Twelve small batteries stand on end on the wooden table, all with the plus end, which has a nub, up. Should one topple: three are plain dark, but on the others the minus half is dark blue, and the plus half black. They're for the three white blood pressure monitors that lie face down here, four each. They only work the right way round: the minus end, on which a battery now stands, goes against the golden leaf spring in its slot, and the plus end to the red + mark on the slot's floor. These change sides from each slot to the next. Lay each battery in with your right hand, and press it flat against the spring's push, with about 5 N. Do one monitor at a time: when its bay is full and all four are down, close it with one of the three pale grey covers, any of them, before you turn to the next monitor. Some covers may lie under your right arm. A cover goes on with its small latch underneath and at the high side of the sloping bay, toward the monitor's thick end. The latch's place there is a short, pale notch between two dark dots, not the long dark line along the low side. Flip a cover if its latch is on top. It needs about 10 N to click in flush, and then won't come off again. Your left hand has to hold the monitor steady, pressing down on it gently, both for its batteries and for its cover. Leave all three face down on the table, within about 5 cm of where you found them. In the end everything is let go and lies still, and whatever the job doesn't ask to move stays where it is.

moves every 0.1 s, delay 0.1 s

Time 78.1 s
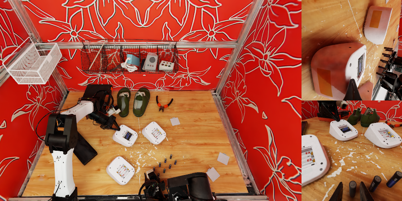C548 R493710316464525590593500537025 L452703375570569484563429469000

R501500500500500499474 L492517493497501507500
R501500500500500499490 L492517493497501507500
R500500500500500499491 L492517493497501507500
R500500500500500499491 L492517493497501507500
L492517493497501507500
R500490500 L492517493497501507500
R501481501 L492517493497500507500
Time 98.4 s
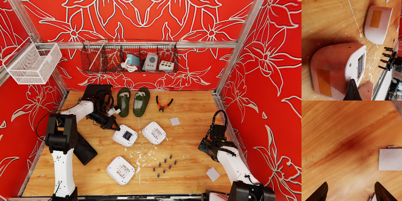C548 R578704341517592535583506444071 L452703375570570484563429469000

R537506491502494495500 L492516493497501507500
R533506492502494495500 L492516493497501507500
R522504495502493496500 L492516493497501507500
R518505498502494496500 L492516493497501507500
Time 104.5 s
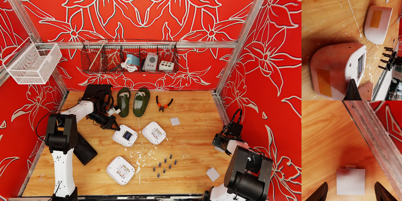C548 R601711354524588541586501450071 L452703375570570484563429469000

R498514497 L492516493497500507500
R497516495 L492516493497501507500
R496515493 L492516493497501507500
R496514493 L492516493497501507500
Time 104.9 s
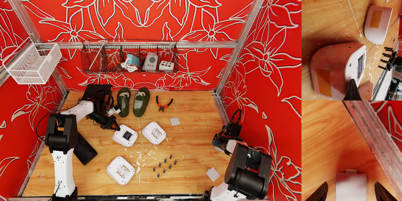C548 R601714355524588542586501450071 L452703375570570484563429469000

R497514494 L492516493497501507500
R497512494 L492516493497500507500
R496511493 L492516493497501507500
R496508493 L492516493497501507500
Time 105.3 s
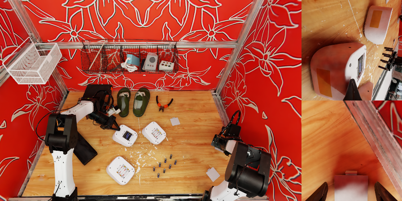C548 R601715356524587542586501450071 L452703375570570484563429469000

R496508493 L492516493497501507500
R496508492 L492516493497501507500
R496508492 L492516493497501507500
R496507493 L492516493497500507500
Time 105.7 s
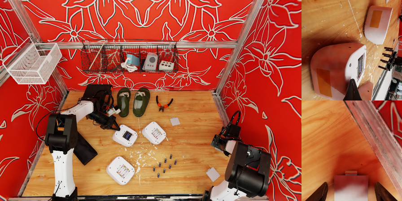C548 R601716355524587542586501450071 L452703375570570484563429469000

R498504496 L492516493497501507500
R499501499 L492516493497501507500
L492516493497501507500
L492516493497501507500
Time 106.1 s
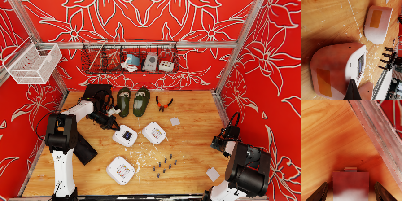C548 R600717354523588541586500450071 L452703375570570484563429469000

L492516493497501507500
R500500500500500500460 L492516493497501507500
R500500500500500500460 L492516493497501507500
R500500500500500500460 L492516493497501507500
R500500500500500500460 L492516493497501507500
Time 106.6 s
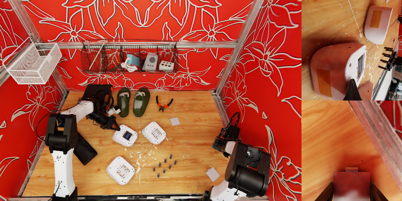C548 R600717354523588541586500450053 L452703375570570484563429469000

R500500500500500500460 L492516493497501507500
R500500500500500500460 L492516493497501507500
R500490500 L492516493497501507500
R500480500 L492516493497501507500
R492473501501495500490 L492516493497501507500
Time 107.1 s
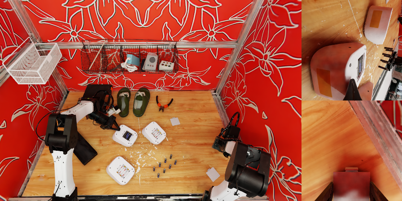C548 R600717353523589540586500450053 L452703375570570484563429469000

R486467504503490500490 L492516493497501507500
R474468507505486500490 L492516493497501507500
R464473507505483501490 L492516493497501507500
R456479507505481501490 L492516493497501507500
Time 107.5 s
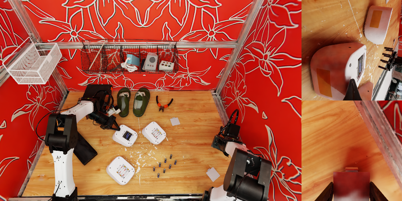C548 R597711353521588543589501454053 L452703375570570484563429469000

R454484504504481502490 L492516493497501507500
R453490501503481502490 L492516493497501507500
R453492500503482502490 L492516493497501507500
R453491501504482502490 L492516493497501507500
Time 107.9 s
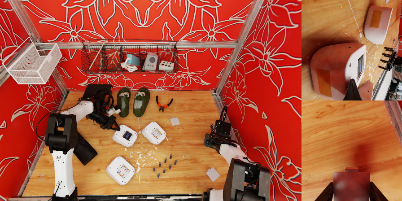C548 R581706357511585551596503474053 L452703375570570484563429469000

R454490501505482502490 L492516493497501507500
R455490503505483502490 L492516493497501507500
R455490503505483502490 L492516493497501507500
R455490505506483502490 L492516493497501507500
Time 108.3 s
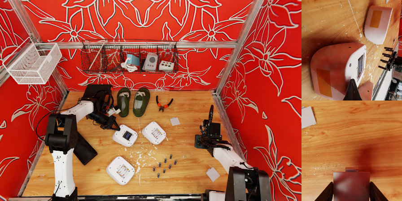C548 R566705357500584554600505492053 L452703375570570484563429469000

R455489506507483502490 L492516493497501507500
R456488507508483502490 L492516493497501507500
R455488507508483503490 L492516493497501507500
R455488507508483503490 L492516493497501507500
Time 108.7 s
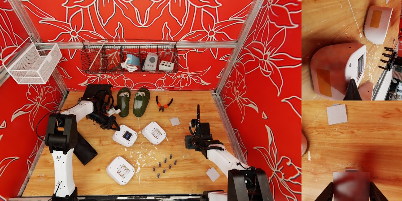C548 R552704358489582556599506511053 L452703375570570484563429469000

R454489507508483503490 L492516493497501507500
R454491508507483502490 L492516493497500507500
R454491509507483502490 L492516493497501507500
R454490510507483502490 L492516493497501507500
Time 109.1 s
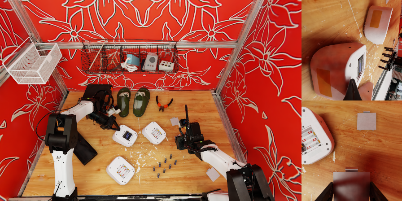C548 R537704358478580556596507528053 L452703375570570484563429469000

R453485513509482503490 L492516493497501507500
R451481516510482504490 L492516493497501507500
R450480516510482504490 L492516493497500507500
R450481515510482504490 L492516493497501507500
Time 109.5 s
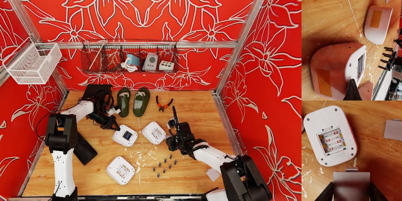C548 R523704359468578553590507544053 L452703375570570484563429469000

R449482514510481504490 L492516493497501507500
R450483513509481504490 L492516493497501507500
R449483513509481504490 L492516493497501507500
R448482513509481505490 L492516493497501507500
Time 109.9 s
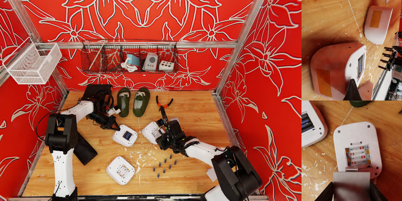C548 R509703360458576550580506559053 L452703375570570484563429469000

R448482512509481505490 L492516493497501507500
R448483511509482504490 L492516493497501507500
R447484510508484504490 L492516493497501507500
R448484509507485504490 L492516493497501507500
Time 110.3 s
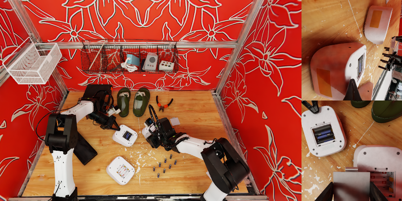C548 R494702362449573546569504572053 L452703375570570484563429469000

R448485509507486504490 L492516493497501507500
R450486509507486504490 L492516493497501507500
R453487509506487504490 L492516493497501507500
R465488507505490504490 L492516493497501507500
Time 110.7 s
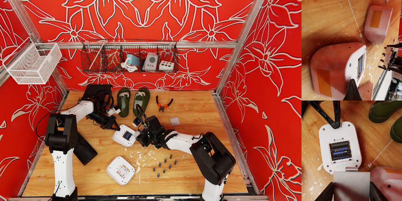C548 R479701364442570541559502580053 L452703375570570484563429469000

R470489507505489503490 L492516493497501507500
R473491506505488503490 L492516493497501507500
R473491506505488503490 L492516493497501507500
R478493503504489503490 L492516493497501507500
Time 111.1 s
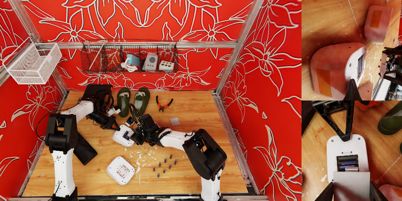C548 R471701366438568538553500585053 L452703375570570484563429469000

R484496502503492502490 L492516493497500507500
R487498503502494502490 L492516493497501507500
R488499504501496502490 L492516493497501507500
R488499504501496502490 L492516493497501507500
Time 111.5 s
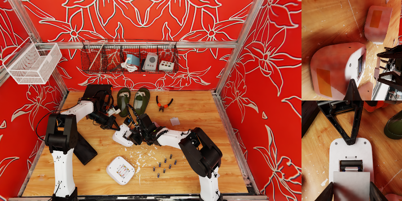C548 R468703366436569535548500588053 L452703375570570484563429469000

R490496504502496502490 L492516493497501507500
R490495504502496502490 L492516493497501507500
R489496504502496502490 L492516493497501507500
R489497504502497502490 L492516493497501507500
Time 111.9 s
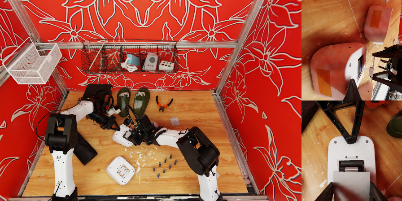C548 R467705366437570534548500588053 L452703375570570484563429469000

R491496503501497502490 L492516493497501507500
R492494503502497502490 L492516493497501507500
R492491504502497503490 L492516493497501507500
R492491504502497503490 L492516493497501507500
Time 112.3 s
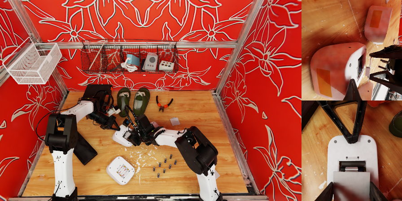C548 R467706366437570533547500588053 L452703375570570484563429469000

R492491504502497503490 L492516493497501507500
R493491504502497503490 L492516493497501507500
R494493504502498502490 L492516493497501507500
R496495502 L492516493497501507500
R498498502 L492516493497501507500
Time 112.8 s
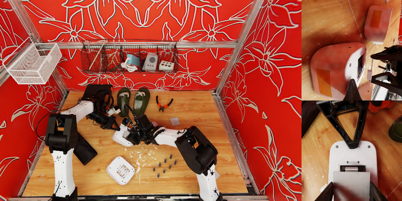C548 R465704367435569533546500589053 L452703375570570484563429469000

L492516493497501507500
L492516493497501507500
L492516493497501507500
L492516493497500507500
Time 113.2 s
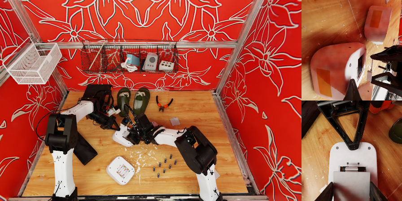C548 R465704367435568533545500589053 L452703375570570484563429469000

L492516493497501507500
R500500502 L492516493497501507500
R501502503 L492516493497501507500
R500504503 L492516493497501507500
R500507503 L492516493497501507500
R499508503499500499490 L492516493497501507500
R499509503 L492516493497501507500
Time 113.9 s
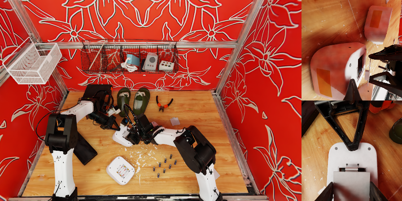C548 R464706367435568533545500589053 L452703375570570484563429469000

R499506503 L492516493497501507500
R500506501498500499490 L492516493497501507500
R499506501 L492516493497501507500
R500504501 L492516493497501507500
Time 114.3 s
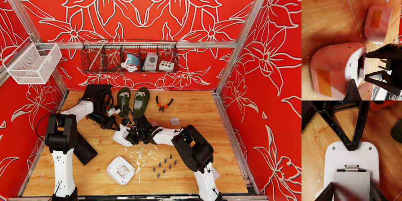C548 R463707368435569532545500589053 L452703375570570484563429469000

R501504500 L492516493497501507500
R501503500 L492516493497501507500
R502502500 L492516493497501507500
R502502500 L492516493497501507500
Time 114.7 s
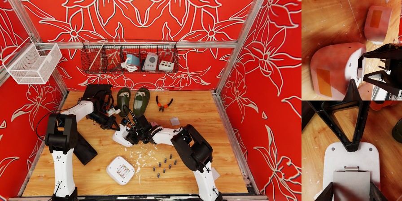C548 R463708368435569532545501590053 L452703375570570484563429469000

R502502500 L492516493497501507500
R502502500 L492516493497501507500
R502502500 L492516493497501507500
R501502499 L492516493497501507500
R501502499 L492516493497501507500
R501502499 L492516493497501507500
R501502499 L492516493497501507500
R501502499 L492516493497501507500
R501502499 L492516493497501507500
R501502499 L492516493497501507500
R501502499 L492516493497501507500
R501502499 L492516493497501507500
R501502499 L492516493497501507500
R501502499 L492516493497501507500
L492516493497501507500
R501502499 L492516493497501507500
L492516493497501507500
L492516493497501507500
L492516493497501507500
L492516493497501507500
R501501499500500499518 L492516493497501507500
R501501499500500499518 L492516493497501507500
R501501499500500500516 L492516493497501507500
L492516493497501507500
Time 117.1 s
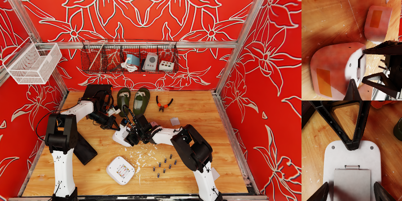C548 R463709368436570531544501590069 L452703375570570484563429469000

L492516493497501507500
L492516493497501507500
R501494500 L492516493497501507500
R503490499 L492516493497500507500
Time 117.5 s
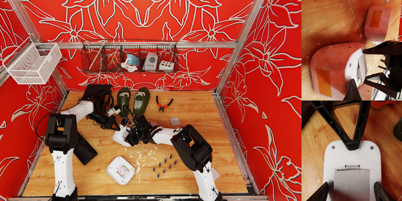C548 R463709368436570531544501590069 L452703375570570484563429469000

R500487501498501495500 L492516493497501507500
R496485502496502489500 L492516493497501507500
R497485503497502490500 L492516493497501507500
R497489502499502493500 L492516493497501507500
R503502496498501494500 L492516493497500507500
